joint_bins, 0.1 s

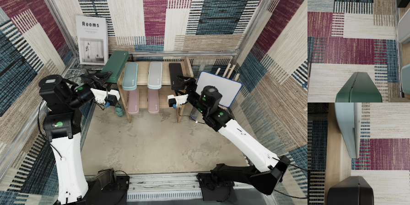R joints 34 73 76 -3 0 -91, 365 -74 444, 84 54 -2, 2 1 100, 92. L joints 9 69 107 -38 49 89, 289 221 570, 76 -65 -1, -2 -1 -100, 26. Camera -106 58 904, 62 -1 -79, -3 -100 -1

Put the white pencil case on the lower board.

131 128 127 129 133 128 255 128 128 128 128 128 128 0
